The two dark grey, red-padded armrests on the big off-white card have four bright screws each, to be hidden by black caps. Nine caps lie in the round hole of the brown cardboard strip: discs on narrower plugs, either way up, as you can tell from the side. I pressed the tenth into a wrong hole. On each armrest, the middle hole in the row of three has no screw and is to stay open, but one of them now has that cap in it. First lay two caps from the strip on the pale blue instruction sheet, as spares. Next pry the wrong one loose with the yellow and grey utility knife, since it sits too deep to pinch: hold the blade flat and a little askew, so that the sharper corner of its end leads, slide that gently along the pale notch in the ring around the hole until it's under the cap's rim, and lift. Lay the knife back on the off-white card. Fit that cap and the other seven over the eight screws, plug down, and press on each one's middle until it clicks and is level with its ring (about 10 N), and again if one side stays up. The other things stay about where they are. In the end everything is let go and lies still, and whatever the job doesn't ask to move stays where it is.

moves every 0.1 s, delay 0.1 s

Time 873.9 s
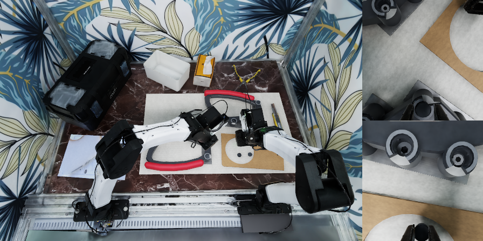C561 R565715349495592540599500513016 L529707343534591523557499418024

R512482530500476500490 L487505491487500519500
R514484537498468499490 L486504490487500519500
R511487535498465500490 L486503491487500518500
R506488529498465500490 L486503491488500517500
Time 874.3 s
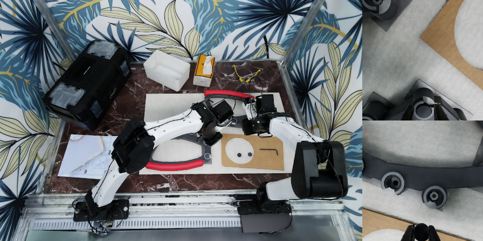C561 R571708361489591540596499528016 L530708344519597514557500418024

R499493515498471501490 L485503490488499515500
R496498506498478502490 L484502489489499514500
R494502498497485502490 L485502490490499511500
R495503495497491502490 L487501491492499509500
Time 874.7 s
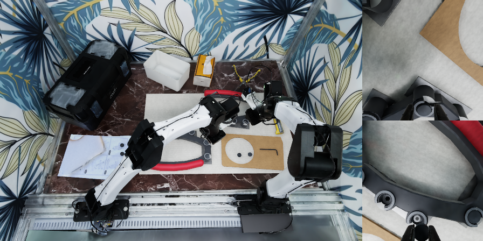C561 R573705370481591536587498550016 L530708344508600506557501418024

R496502496498494502490 L488503492494499507500
R497501497498496502490 L491505493495499505500
R497501498498497502490 L492504494496499503500
R498501498499498503490 L495503496497499502500
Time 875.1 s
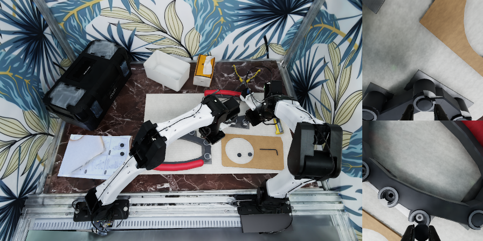C561 R572705369479592534584499555016 L528709343502600502557500418024

R498502498 L496501497
R499502498 L497501497
R498502498 L497501497
R499502498 L497501497
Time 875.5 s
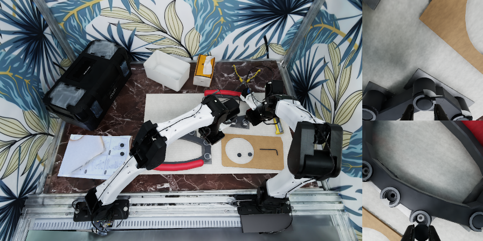C561 R572705369477591534583501556016 L528710342501600501557500418024

R499502498 L498501498
R500502499 L498501498
hold
R500502499
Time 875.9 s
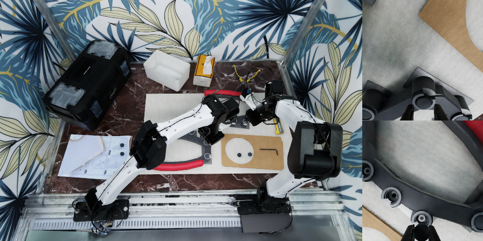C561 R572705369476591534583501556016 L527710342501600500557499418024

hold
hold
hold
hold
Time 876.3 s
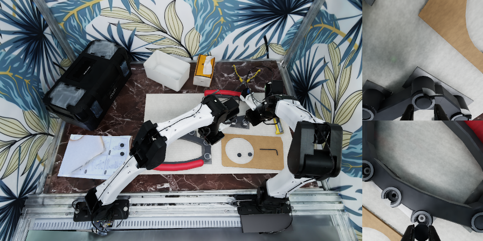C561 R572705369476591533583501556016 L527710342501600500558499418024

hold
hold
hold
hold
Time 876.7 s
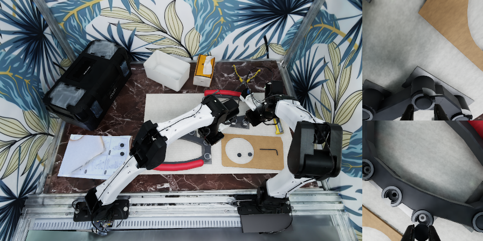C561 R572706368476591533583502556016 L527710342500600499558499418024

hold
R500502501 L501498501501500499477
R500505501 L501497501501500499477
R500506501 L501499500501500499493
R501506501 L503499499
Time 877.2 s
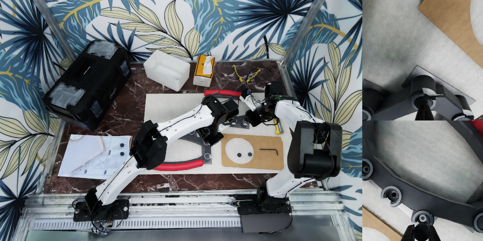C561 R572707368476591533583502556016 L526711341499600499558499418000

R500504502 L504500499
R501504503 L505499500
R501503503 L503502500501500499500
R500503503 L502506500
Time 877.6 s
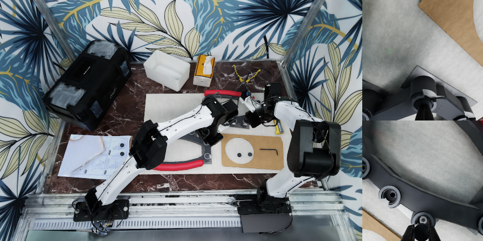C561 R572709368476591532583502556016 L526712341499600499558499419000

R500502502 L496522496498500504500
R501502502 L490539492495501508500
R500501502 L482554487492501513500
R500501502 L474571482489501518500
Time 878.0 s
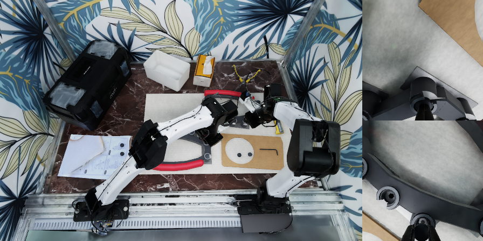C561 R572710368476591533583502556016 L526712341499600499558499419000

R500501502 L475570482489501518500
L476568482489501517500
R500502501 L491534491495501508500
R500502501 L505500500501501499500
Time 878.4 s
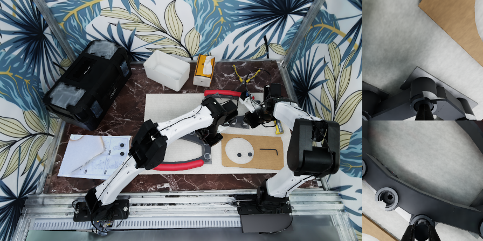C561 R572710368476591533583502556016 L526712341499600499558499419000

R500503500 L505493501501501498500
R500503500 L505487501501501498500
R500503500 L505483501
R500503500 L505480500
